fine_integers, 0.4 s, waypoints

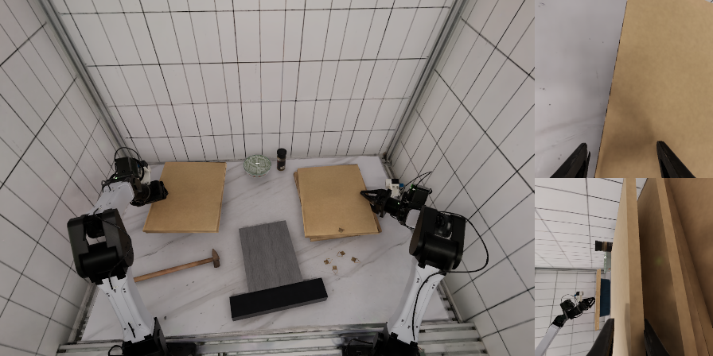R 523 -352 76, 61 76 -22, -2 -26 -97, 26. L 493 415 101, 53 -8 -84, 19 -96 21, 59. Camera -113 1 919, 65 1 -76, 2 -100 0
52298,-35201,7628,-17671,4841,-5884,2596,49300,41488,10080,28555,3615,8096,5918

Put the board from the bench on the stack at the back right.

53760,-35260,7827,-20746,3248,-7603,4021,49290,41485,10064,28558,3616,8079,6024
